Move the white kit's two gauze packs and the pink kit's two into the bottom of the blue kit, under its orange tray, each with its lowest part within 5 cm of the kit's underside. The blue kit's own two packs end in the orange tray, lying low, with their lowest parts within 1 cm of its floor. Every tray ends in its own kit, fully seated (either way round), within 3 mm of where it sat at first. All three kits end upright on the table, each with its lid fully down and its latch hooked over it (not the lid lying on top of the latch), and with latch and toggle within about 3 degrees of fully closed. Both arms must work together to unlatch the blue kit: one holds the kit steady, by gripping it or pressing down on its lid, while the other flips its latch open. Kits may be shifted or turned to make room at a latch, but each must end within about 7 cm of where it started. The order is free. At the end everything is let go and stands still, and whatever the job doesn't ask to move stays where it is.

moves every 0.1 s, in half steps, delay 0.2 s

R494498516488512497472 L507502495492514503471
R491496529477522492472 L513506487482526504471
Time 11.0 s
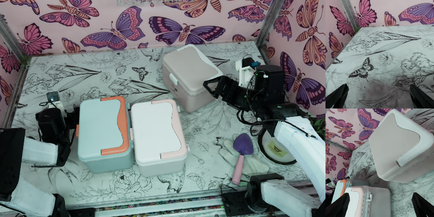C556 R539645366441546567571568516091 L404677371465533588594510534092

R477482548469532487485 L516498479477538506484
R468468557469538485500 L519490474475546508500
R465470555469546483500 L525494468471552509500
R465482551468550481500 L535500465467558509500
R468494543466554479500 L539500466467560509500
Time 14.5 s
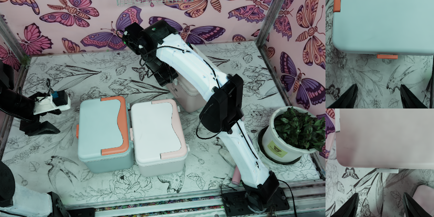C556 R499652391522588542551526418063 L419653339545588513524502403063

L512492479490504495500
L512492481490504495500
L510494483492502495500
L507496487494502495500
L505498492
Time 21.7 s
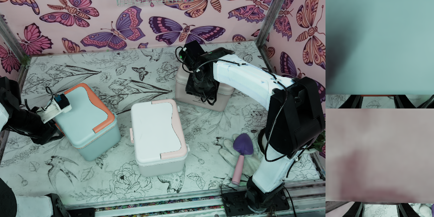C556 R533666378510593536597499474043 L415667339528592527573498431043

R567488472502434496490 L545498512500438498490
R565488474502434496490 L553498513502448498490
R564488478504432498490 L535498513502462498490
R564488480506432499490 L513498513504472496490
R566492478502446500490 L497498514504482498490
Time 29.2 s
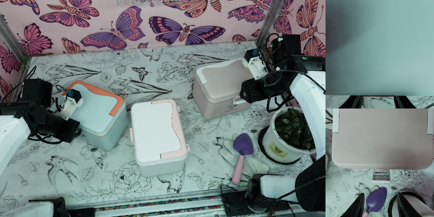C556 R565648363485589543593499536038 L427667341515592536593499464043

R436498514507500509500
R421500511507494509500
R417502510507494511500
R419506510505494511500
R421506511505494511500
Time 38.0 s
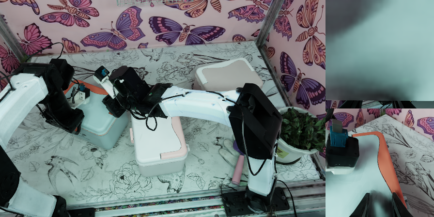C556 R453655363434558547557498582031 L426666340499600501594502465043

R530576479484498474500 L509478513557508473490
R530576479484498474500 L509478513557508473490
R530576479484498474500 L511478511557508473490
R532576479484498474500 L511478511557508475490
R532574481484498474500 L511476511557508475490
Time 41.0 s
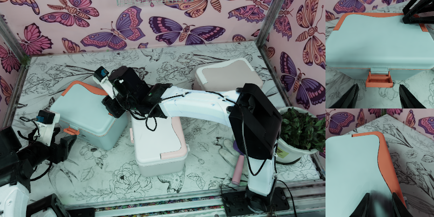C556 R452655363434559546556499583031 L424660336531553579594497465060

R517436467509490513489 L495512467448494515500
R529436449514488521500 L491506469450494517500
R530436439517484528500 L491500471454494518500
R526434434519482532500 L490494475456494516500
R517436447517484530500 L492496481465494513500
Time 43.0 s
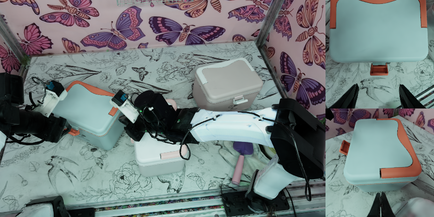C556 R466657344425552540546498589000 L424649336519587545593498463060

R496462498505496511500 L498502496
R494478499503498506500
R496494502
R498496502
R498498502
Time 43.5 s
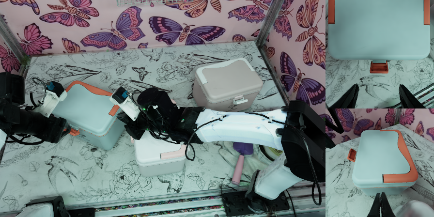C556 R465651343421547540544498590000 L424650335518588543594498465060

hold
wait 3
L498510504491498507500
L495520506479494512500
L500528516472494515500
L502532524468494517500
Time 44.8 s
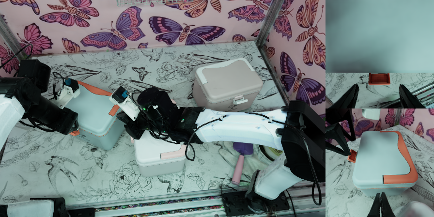C556 R465651343421546540544498590000 L426656341510596525593500464060

L498518504500498502500
L498522500498498502500
L499528494
L499532490494500501500
L499534490494500501500
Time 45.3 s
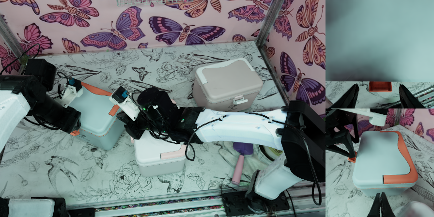C556 R465651343421546540544498590000 L427659343508597524594501465060

L499530492494500501500
L499526494
L499520494
L499518494
L499518494
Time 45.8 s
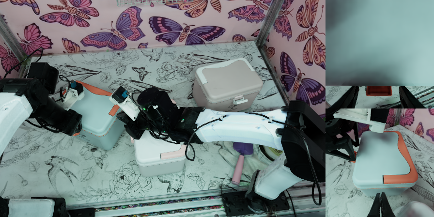C556 R465651343421546540544498590000 L427661342508597522594500465060

L497518494
L497518494
L499514494
L498510496
L498504498
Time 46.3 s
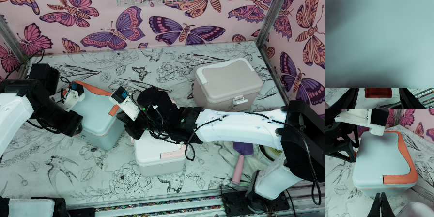C556 R465651343421546540544498590000 L427663341508597521594500465060

hold
hold
hold
L501498506502500498486
L505496513506500497486
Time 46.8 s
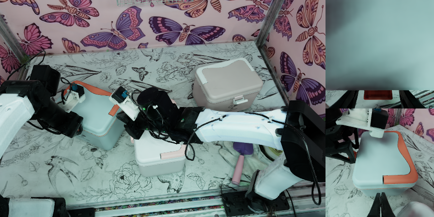C556 R465651343421546540544498590000 L427664341508598520594500465060

L505496513506500497492
L505496511
L505496511
L505496511
L505496511
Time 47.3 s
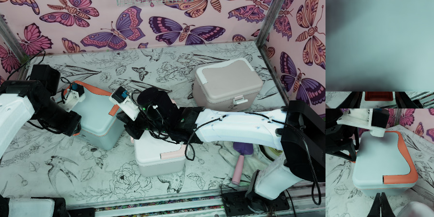C556 R465651343421546540544498590000 L427664342508597521594500465047

L505496511
L505496511
L505496511504500496486
L503496510504500496486
L503496508504500498492
L503496506
L501496506
L502496504
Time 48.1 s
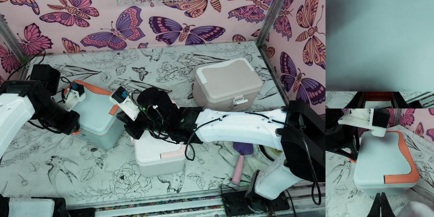C556 R465651343421546540544498590000 L427664342508597522594500465034

L500502500
L498506496
L497512492
L497512490
L497508490
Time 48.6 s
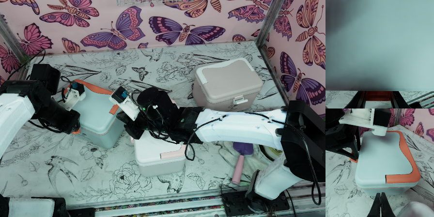C556 R465651343421546540544498590000 L427664343509597523594500465034

L499502490
L499502490
L499502490500502500494
L497502490500502500494
L497502490
L499502490
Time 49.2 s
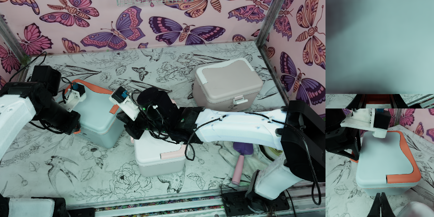C556 R465651343421546540544498590000 L427665343509597524594500465031

L499500490
L499502490498502500507
L499502490
L499500492
L499500494
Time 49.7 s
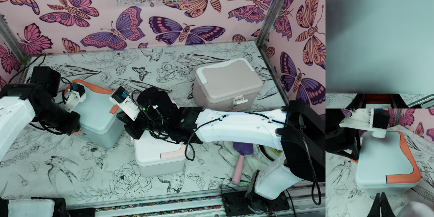C556 R465651343421546540544498590000 L427665343509596525594500465031

L499500494
L498500496
hold
L497488486481498506500
L496476476467496511500
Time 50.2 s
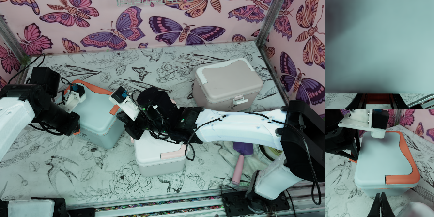C556 R465651343421546540544498590000 L427665343510596525593500464031

L500452482456498516500
L503440488454496518500
L508428503471496511500
L513422511490496503500
L516418522511496495500
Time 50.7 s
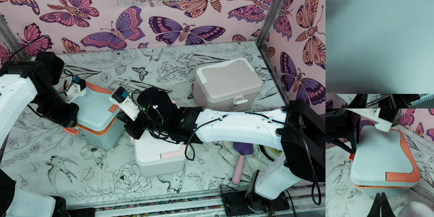C556 R465651343421546540544498590000 L427657343503600507593500463031

L519414532523496490500
L520422538527496489500
L520424544529496487500
L517446536523496490500
L513466527517496492500
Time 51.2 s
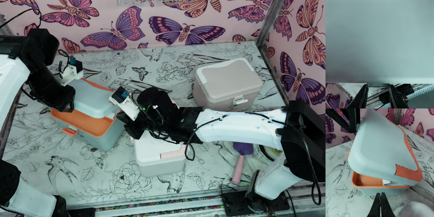C556 R465651343421546540544498590000 L428642347505599514593500463031

L512484519511496495500
L512486517509496495500
L512486517509496495500
L510486517509496495500
L508488517509496495500
L508490517508496497500
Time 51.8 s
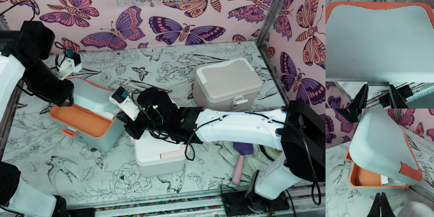C556 R465651343421546540544498590000 L429638349507598519593500463031

L507494515506498497500
L507496513
L505498511
L503498508
L501500506
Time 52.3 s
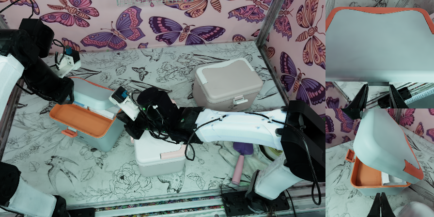C556 R465651343421546540544498590000 L430636350508597521594500465031

L502502504
L500502502
L500504502
hold
L498504500
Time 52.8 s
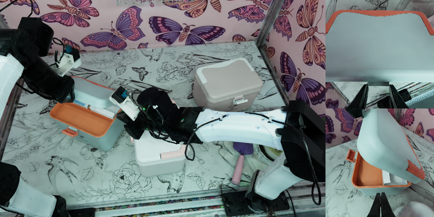C556 R465651343421546540544498590000 L430636351509597523594499465031

L498504498
L498504498
L498504498
L498504498
L498504498
L498504498
L498504498
L498504498
L498504498
L498504498
hold
R484504502500498502500
R465508507
R451512507 L498504498498500502526
R447512507502496504500 L498504498498500502526
R449510507 L497504490513502495536
R451508509502496504500 L494504481525504488521
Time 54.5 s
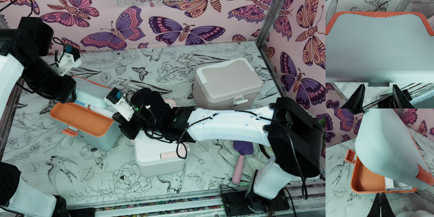C556 R460654343421548539543498590000 L431636351509597524594500465048

R465502507 L487502469540504482511
R480494502 L481488470554504479500
R492490499 L481498470560504478500
R494488499 L485514472563506476500
R496490502 L490532481561508476500
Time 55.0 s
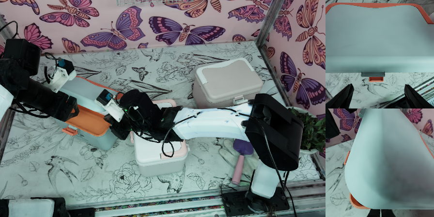C556 R454657345421548538542498591000 L428641344517591537593498463076

R496490502 L493538487563508476500
R496490500 L486536497560504482500
R496494500 L480532502558498485500
R498496500 L481514510549498493500
L490512519537500495500
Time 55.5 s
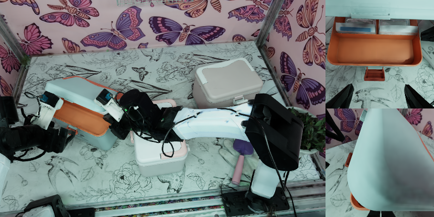C556 R453656345420547538542498591000 L424655334528573562593495464076

L500506524526502498500
L500512524518500498500
L498506518514498499500
L503500514510498497500
L505498513506500497500
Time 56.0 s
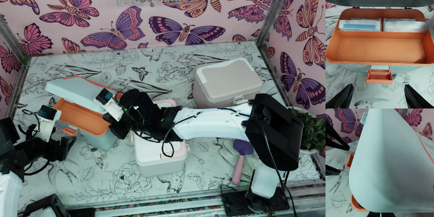C556 R453656345420546538542498591000 L422662335528563573594498465076

L509500511
L509504509502500496500
L509508507501500494500
L507508507
L505506507498498496500
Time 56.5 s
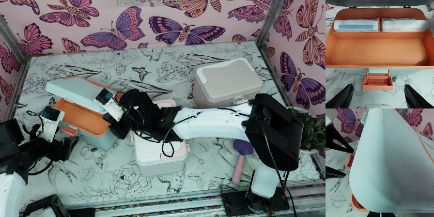C556 R453656345420546538542499591000 L424665337530561573593499463076

L504500504
L497496506
L496494504502494498500
L496492504502494498500
L496494504
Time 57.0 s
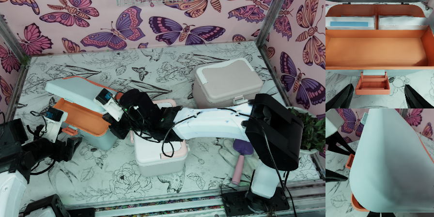C556 R453656345420546538542499591000 L425666337532562572592496461076

L496494504
L496494502
L496496502
hold
L498500500500500502460
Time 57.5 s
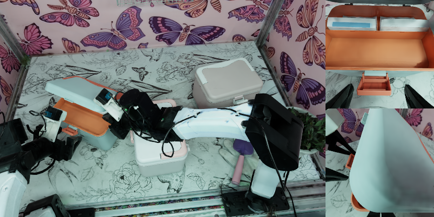C556 R453656345420546538542498591000 L425666337532561572593495463076

L498500500500500502460
L500498500502500502473
L500498500500500500488
L500500500500500500489
L500498500500500500489
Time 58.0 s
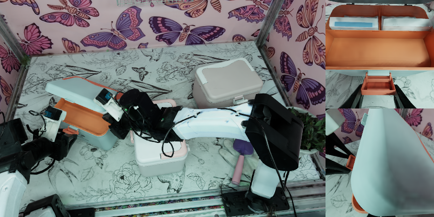C556 R453656345420546538542498591000 L424666338531562572593496464043

L500510498496500504490
L500520496489500505490
R507488511500504496500 L498520496489500505490
R514476521499506494500 L498516496491500505490
R518460538499510494500 L496514496494502503490
R523448550498512498500 L498514496494502503490
R526436565502516502500 L497514494494502503490
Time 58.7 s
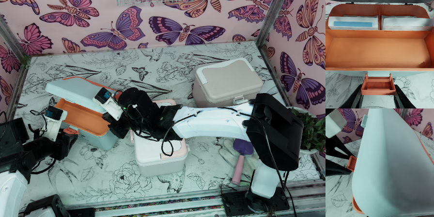C556 R453655345421548537541498591000 L425667338530562572593496464043

R529426577503520506500 L499512494493502505490
R530424583507522509500 L499512492494502503490
R532426587507522509500 L501512492494502503490
R526440567507518509500 L503512490494504503490
R524448565507518509500 L503512490496504504490
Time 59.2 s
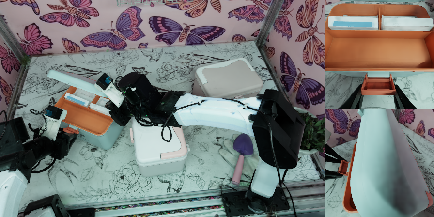C556 R456649353424551540546499589000 L424667339530563572594496465043

R523458556507516507500 L503510490496504504490
R523460558505516507500 L503510492
R519464552505514507500 L503510492
R518470548506514505500 L503510492
R516480544506512505500 L503510492
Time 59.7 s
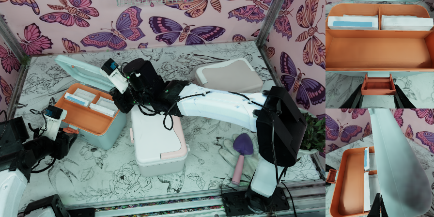C556 R459644361426549546552499585000 L424667338530563572594496465043

R516486542504512502500 L503510492
R518488544504512502500 L503510492
R516490544504512502500 L503510492
R516492544504512502500 L503510492
R514494542504512500500 L503510492
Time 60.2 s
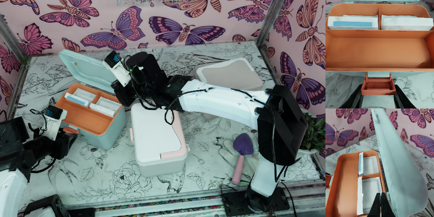C556 R460641365427547548555499584000 L424667338530563572594496465043

R513494535502510500500 L503510492
R511494531502510500500 L503510492
R512498525502510500500 L503510492
R512500523502508500500 L503510492
R512502523502508500500 L503510492
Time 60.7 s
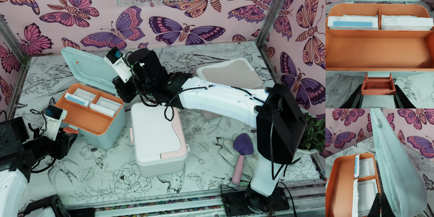C556 R460640368427547550556499583000 L424667338530563572594496465043

R512502523502508500500 L503510492
R510502521502508500500 L503510492
R506502517502506500500 L503510492
R503502508 L503510492
R502500504 L503510492
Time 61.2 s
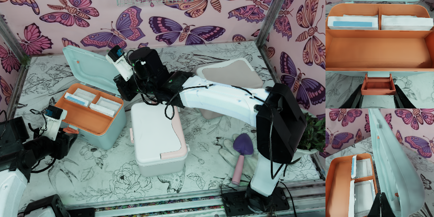C556 R462640370428546552558499581000 L424667338530563572594496465043

L503510492
L503510492
L503510492
R496504478498496498500 L503502492
R492506453498492498500 L503496490496502502490
R512500433496490496500 L503490492
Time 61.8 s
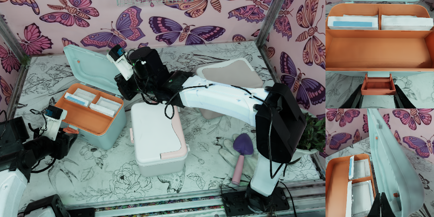C556 R462640371429546553559498581000 L424667338530563572594496465043

R534494417495490493500 L502488496
R535480427494490497500 L502488500
R552466439494494499540 L500488502502500500519
R567474446492498497540 L500488504504500498519
R577494447487498493540 L499486508504498496514
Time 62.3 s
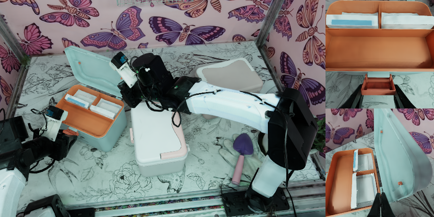C556 R466639364429548551557497582008 L424667337529566569593497463045

R584508462483504490523 L500462504507498495500
R590520478481508490515 L496442496505496494500
R594534487477510488500 L497428488504498496500
R594540483475510486500 L509430493502508498500
R592536479475508488500 L524438498502516500500
